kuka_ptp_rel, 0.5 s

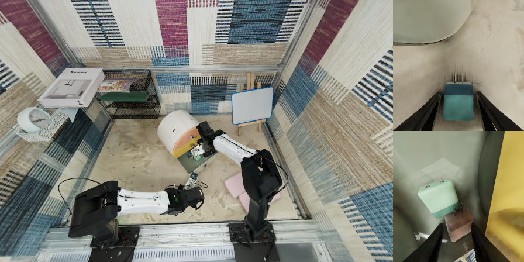R joints 27 108 81 -39 2 -90, 398 -108 81, 35 15 -92, 83 41 38, 50. L joints -72 103 53 -15 -27 -41, 183 -31 15, 51 -22 -83, -42 -91 -2, 61. Camera -42 -62 800, 63 -1 -78, -3 -100 -1

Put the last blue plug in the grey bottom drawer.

R: PTP_REL {A1 -6.68, A2 -16.04, A3 -3.57, A4 -11.27, A5 -5.25, A6 14.06}
R: GRIP(49.8)
L: PTP_REL {A1 -1.00, A2 -2.58, A3 1.22, A4 -6.61, A5 -1.12, A6 -0.83}
L: GRIP(29.0)
